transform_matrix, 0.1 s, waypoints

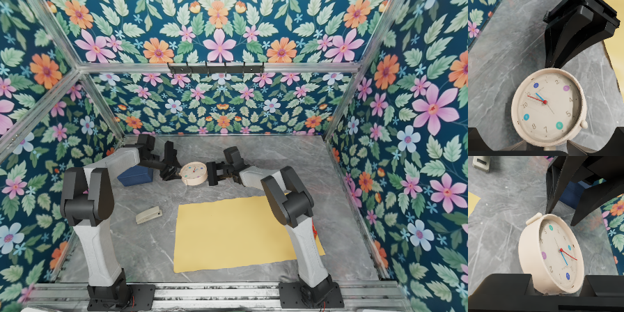R 471 49 39, 23 86 -46, 79 11 60, 14. L 461 189 56, 19 -75 -63, -98 -13 -13, 53. Camera -51 -58 806, 63 -1 -78, -1 -100 0
right matrix: -0.565 0.792 0.231 0.471 0.506 0.111 0.855 0.049 0.651 0.600 -0.464 0.039; gripper: 0.014
left matrix: -0.016 -0.982 0.190 0.461 -0.647 -0.135 -0.751 0.189 0.763 -0.135 -0.633 0.056; gripper: 0.053

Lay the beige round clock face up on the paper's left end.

right matrix: -0.629 0.754 0.192 0.428 0.434 0.135 0.891 0.072 0.645 0.643 -0.412 0.084
left matrix: -0.125 -0.965 0.231 0.429 -0.607 -0.110 -0.787 0.162 0.785 -0.238 -0.572 0.083; gripper: 0.054
